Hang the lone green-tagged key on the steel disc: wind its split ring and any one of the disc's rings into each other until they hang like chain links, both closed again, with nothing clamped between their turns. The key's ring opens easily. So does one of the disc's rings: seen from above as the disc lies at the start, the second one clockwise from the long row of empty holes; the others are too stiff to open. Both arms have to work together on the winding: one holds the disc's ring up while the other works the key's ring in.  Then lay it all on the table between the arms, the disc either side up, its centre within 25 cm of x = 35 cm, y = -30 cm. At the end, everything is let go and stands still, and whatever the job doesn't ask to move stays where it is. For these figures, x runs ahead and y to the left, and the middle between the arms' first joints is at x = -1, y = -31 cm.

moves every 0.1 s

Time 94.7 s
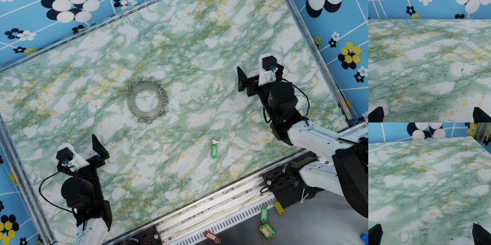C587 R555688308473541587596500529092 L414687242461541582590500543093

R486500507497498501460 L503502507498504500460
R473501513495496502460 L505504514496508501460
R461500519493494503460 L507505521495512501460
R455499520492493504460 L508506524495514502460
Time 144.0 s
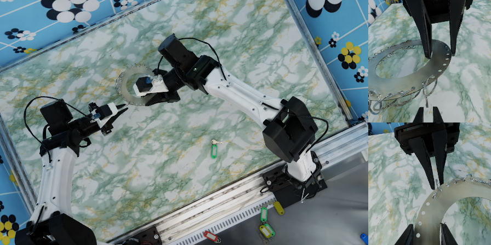C587 R468678274424550458458512590027 L452682270577543548549510413009

R505506499507502487490 L498497495493498515500
R505503501506502491490 L497494497496498510500
R505503501504501494490 L496493496499499506500
R505504500503501495490 L496492496500499504500
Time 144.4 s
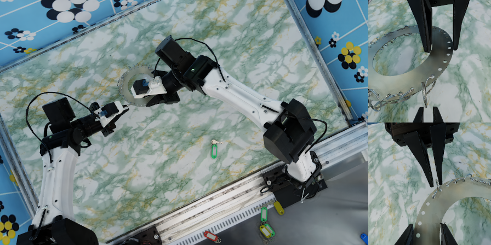C587 R469679274427556461460513591027 L452684270572553546549509413009

R503502500503500497490 L498489497
R502501501504500497490 L498488498
R502500500503500498490 L499488499
R500498500 L499492499
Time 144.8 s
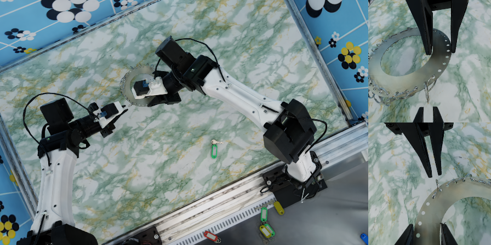C587 R470681274429559462461512591027 L452681269571554547549511413009

R499496500 L499498499
R499495500
R499495500
R500496500
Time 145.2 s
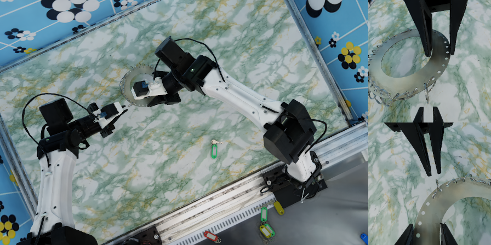C587 R469680274429560462461512591027 L452681269570554547549511413009

R500496500
R500496500
R500497500 L500503501501498494500
R500497500 L501504501502497488500
R500497500 L502506500503496483500
R500497500 L501505500504495479500
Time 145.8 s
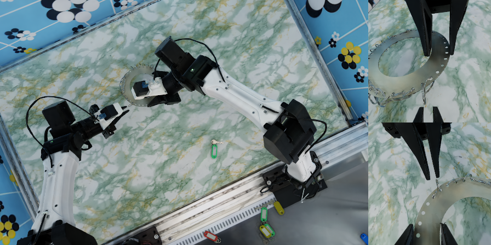C587 R469680274429560462461512591027 L453683268573548549552508415009

R500497500 L499503502505494478500
R500497500 L499501504506494478500
R500497500 L502499507506496483500
L504498509505499489500
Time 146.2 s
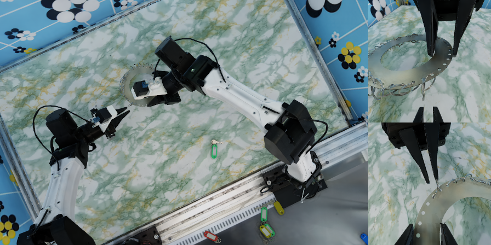C587 R469680274429560462461511591027 L453683269576533556558502419009

L503499508504500493500
L506505505501501495500
L507510504499501496500
L507513501498501496500
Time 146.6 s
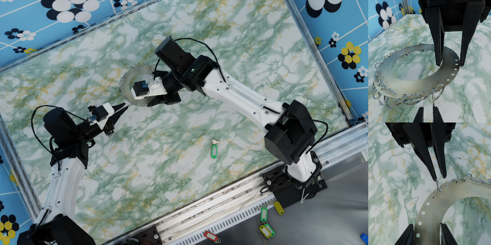C587 R469679274429560463461511591027 L453680271576529558560505420009

L507515500497501496500
L506515498497502496500
L507516498497502497500
L507516497497502497500
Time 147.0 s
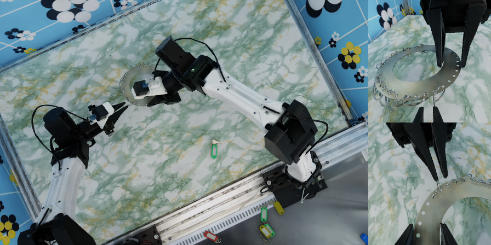C587 R470680274429560463461511591027 L453680272576529559560505420009

L507516497497502497500
L506514497497502497500
R498500498 L506510497497501498500
R498500497 L503502499
